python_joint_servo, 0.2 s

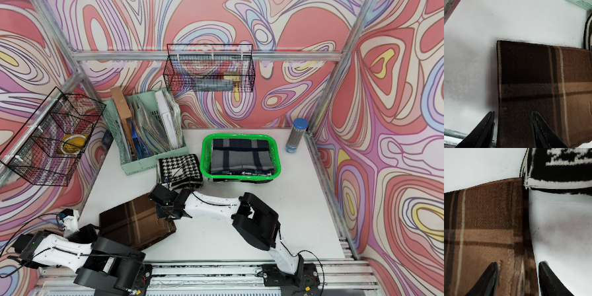R joints 66 121 93 -28 5 45, 229 176 80, 31 46 -83, 39 -86 -33, 41. L joints 77 54 35 -65 33 45, 123 418 98, 56 -4 -83, 40 -86 31, 40. Camera -116 -60 888, 63 0 -78, 0 -100 -1
right.servo_j([1.148, 2.115, 1.620, -0.493, 0.089, 0.784])
right.gripper.move(0.041)
left.servo_j([1.335, 0.944, 0.617, -1.131, 0.575, 0.788])
left.gripper.move(0.040)

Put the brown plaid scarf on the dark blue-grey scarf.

right.servo_j([1.137, 2.170, 1.618, -0.430, 0.065, 0.750])
right.gripper.move(0.042)
left.servo_j([1.338, 0.926, 0.519, -1.027, 0.571, 0.754])
left.gripper.move(0.041)
